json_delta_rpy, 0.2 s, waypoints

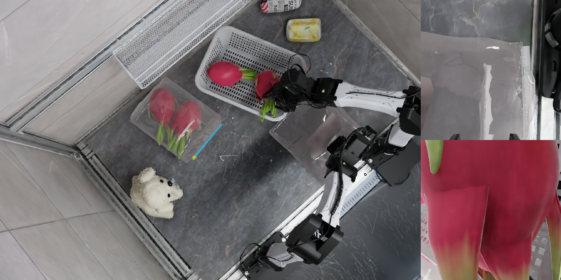R 410 -66 110, 43 40 -81, -81 -22 -54, 46. L 110 -163 98, 1 -56 -83, -99 -9 5, 39. Camera 305 304 1351, 11 -9 -99, -65 -76 0

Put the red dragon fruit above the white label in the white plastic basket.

{"right": {"position": {"x": -5.3, "y": -3.2, "z": 23.0}, "rotation": {"roll": 0.3, "pitch": -1.2, "yaw": -0.1}}, "left": {"position": {"x": 5.2, "y": 13.2, "z": 13.3}, "rotation": {"roll": -0.2, "pitch": 0.2, "yaw": 0.2}, "grip": 0.43}}
